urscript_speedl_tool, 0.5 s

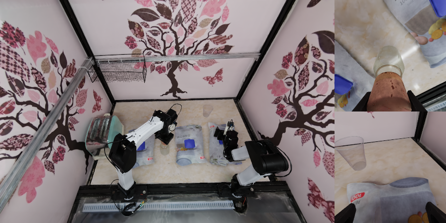R 377 821 509, 19 33 92, 98 2 -21, 92. L -40 772 399, 0 100 0, 78 0 -63, 46. Camera 914, -2 77 64, 100 3 0

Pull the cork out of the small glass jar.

speedl(in_tool([0.000, 0.000, 0.000, 0.00, 0.00, 0.00]), a=5) # right
rq_move(0) # right
speedl(in_tool([-0.001, -0.001, 0.001, 0.00, 0.00, 0.00]), a=5) # left
rq_move(142) # left
